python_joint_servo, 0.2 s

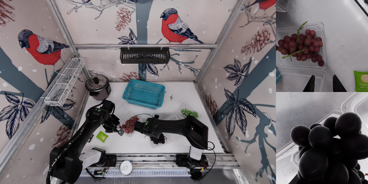R joints 66 106 68 -62 25 89, 183 -70 47, 33 -30 -90, -40 -90 15, 51. L joints -16 67 52 -66 18 115, 184 199 130, 7 -33 -94, -73 63 -27, 26. Camera -126 53 880, 64 0 -77, 0 -100 0
right.servo_j([1.157, 1.850, 1.193, -1.076, 0.440, 1.555])
right.gripper.move(0.051)
left.servo_j([-0.274, 1.161, 0.909, -1.158, 0.318, 2.009])
left.gripper.move(0.026)

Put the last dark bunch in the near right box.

right.servo_j([1.157, 1.840, 1.178, -1.069, 0.393, 1.547])
right.gripper.move(0.052)
